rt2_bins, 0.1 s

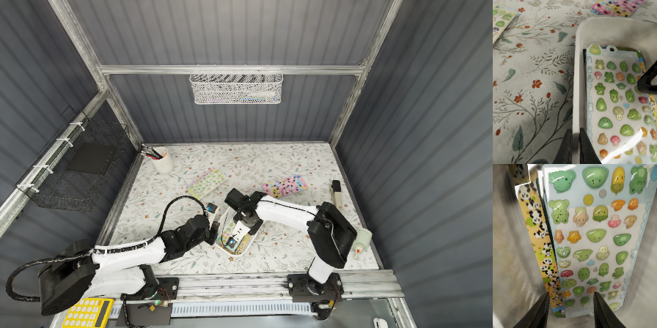R 207 -53 63, 13 11 -99, 60 79 16, 44. L 217 68 66, 61 -45 -65, -53 -84 10, 6. Camera -126 -47 876, 64 -1 -77, -2 -100 0

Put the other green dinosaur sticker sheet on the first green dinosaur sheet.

0 128 129 127 127 128 128 130 128 128 128 128 128 128 255
